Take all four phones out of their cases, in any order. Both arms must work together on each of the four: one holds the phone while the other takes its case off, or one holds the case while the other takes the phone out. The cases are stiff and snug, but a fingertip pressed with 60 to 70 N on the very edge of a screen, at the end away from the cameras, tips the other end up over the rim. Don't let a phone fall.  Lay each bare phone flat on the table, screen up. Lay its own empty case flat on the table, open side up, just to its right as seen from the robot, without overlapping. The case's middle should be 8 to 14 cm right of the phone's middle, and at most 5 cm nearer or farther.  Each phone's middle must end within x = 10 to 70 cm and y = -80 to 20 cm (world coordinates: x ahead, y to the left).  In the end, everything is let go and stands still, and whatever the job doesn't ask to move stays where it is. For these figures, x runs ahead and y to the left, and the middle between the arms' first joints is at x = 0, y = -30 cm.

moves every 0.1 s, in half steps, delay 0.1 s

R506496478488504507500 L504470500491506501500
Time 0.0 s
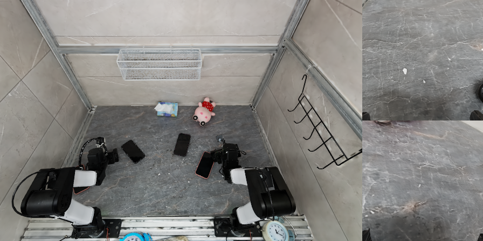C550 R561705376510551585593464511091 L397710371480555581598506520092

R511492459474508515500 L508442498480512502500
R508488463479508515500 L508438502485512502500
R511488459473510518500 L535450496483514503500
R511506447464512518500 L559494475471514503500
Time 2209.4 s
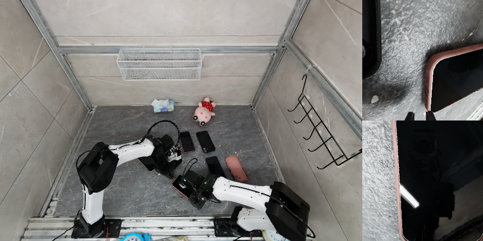C550 R520715310487599510562500578000 L488712334536588468571452449013

R513516490497498495500
R513516490497498495500
R513516490497498495500
R513516490497498495500
R513516490497498495500
R529522483493498488500
R541526476490498483500
R552530470488498479500
R551530468488498479500
R558532464486498476500
R562534464486498471500
R567536461485498470500
R573538458482498469500
R575538454482498469500
R580538451480498465500
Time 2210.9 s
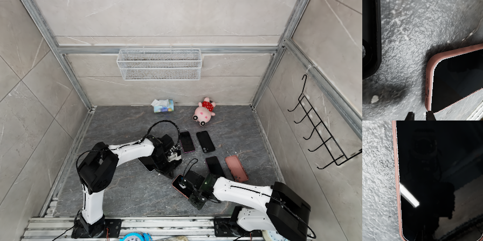C550 R520715310486599510562500578000 L488712334536588468571452449013

R584540449479498464500
R584538449479498464500
R582538450479498464500
R582538450480498465500
R582538450479498464500
R582538450480498465500
R578536452480498465500
R580536451480498465500
R578536452480498465500
R580536451480498465500
R585540448479498464500
R590542445477498460500
R592542444477498460500
R596546442476498459500
R601548439475498457500
R604550437474498455500
R603550438474498455500
R604550437474498455500
R603550438474498455500
R603550438474498455500
R604550437474498455500
R604550437474498455500
R603550438474498455500
R603550438474498455500
R592544444477498460500
R580538451480500465500
R570532457482500469500
R559526466485500474500
R552522470487500478500
R547520473488500479500
R541518476489500481500
R541518476489500481500
R538516478490500483500
R533514481491500484500
R529512483492500486500
R524512486493500488500
R521510488494500490500
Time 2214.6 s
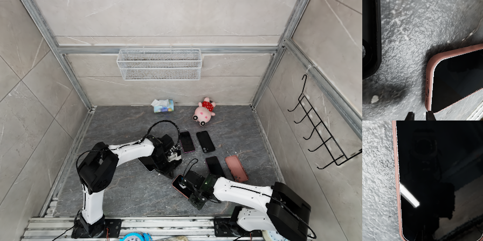C550 R520715310486599510562500578000 L488712334536588468571452449013

R521510488494500490500
R522510487494500490500
R524510486493500488500
R524510486493500488500
R524510486493500488500
R522510487494500490500
R522510487494500490500
R523510489494500490500
R519498489495500491500
R514486492496500493500
R512480493496500493500
R511474496
R509482495
R502486496500498500500
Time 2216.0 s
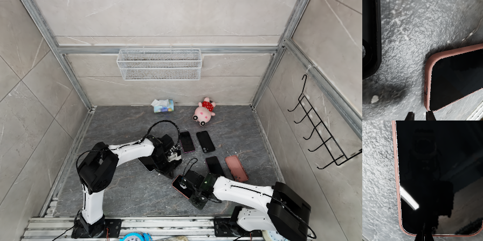C550 R521714309490599508562500578000 L488712334536588468571452449013

R499490498
R498490501
R500490500
R498490501
R498490501
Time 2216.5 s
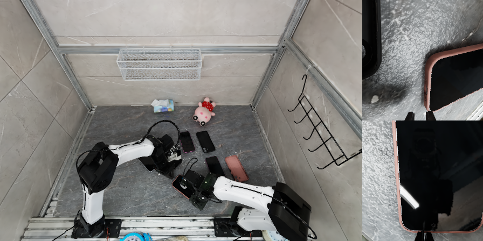C550 R521714309490599508562500578000 L488712334536588468571452449013

R500492500
R498494501
R498494501
R497496502
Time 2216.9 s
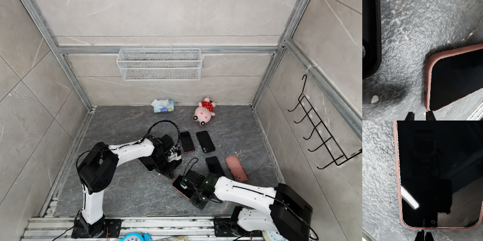C550 R522713309490599508562500578000 L488712334536588468571452449013

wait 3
R500508500
R500514500
R500518500
R502524499
